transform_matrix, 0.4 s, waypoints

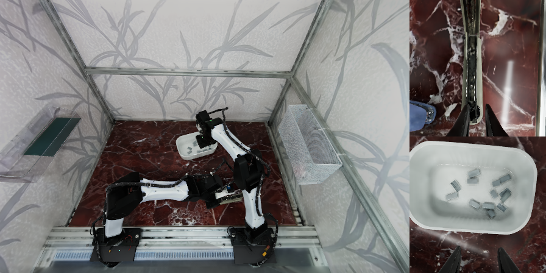R 432 -84 146, 31 12 -94, 40 -92 1, 41. L 155 -161 61, 10 -57 -82, -98 -18 0, 19. Camera -130 -64 901, 63 -2 -78, -1 -100 3
right matrix: 0.862 0.399 0.312 0.432 0.379 -0.917 0.123 -0.084 0.336 0.012 -0.942 0.146; gripper: 0.041
left matrix: 0.148 -0.984 0.102 0.155 -0.805 -0.180 -0.566 -0.161 0.575 0.001 -0.818 0.061; gripper: 0.019

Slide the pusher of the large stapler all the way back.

right matrix: 0.853 0.403 0.333 0.435 0.376 -0.915 0.144 -0.077 0.363 0.002 -0.932 0.151; gripper: 0.040
left matrix: 0.162 -0.982 0.095 0.149 -0.825 -0.187 -0.533 -0.147 0.541 0.007 -0.841 0.016
